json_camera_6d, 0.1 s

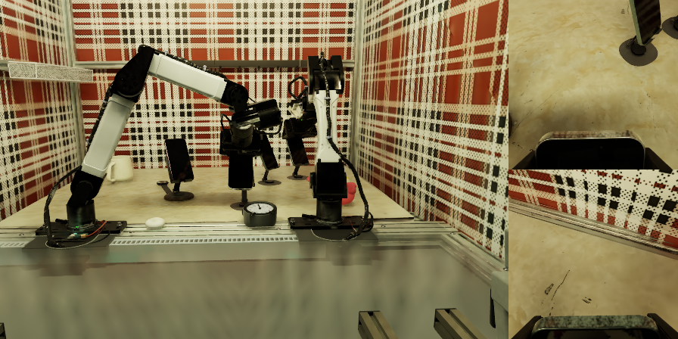R 150 -130 1474, -37 40 84, 91 -5 42, 71. L -39 -49 1129, -5 41 91, 100 2 5, 71. Camera 338, -1 -98 -21
{"right": {"position": [0.150, -0.130, 1.474], "rotation": [-0.211, -0.915, 0.343, 0.905, -0.051, 0.421], "gripper": 0.071}, "left": {"position": [-0.039, -0.049, 1.129], "rotation": [-0.002, -0.914, 0.406, 0.999, 0.020, 0.051], "gripper": 0.071}}

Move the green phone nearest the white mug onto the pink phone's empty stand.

{"right": {"position": [0.152, -0.129, 1.472], "rotation": [-0.221, -0.915, 0.337, 0.906, -0.065, 0.418], "gripper": 0.059}, "left": {"position": [-0.036, -0.058, 1.129], "rotation": [-0.033, -0.925, 0.379, 0.999, -0.014, 0.053], "gripper": 0.059}}
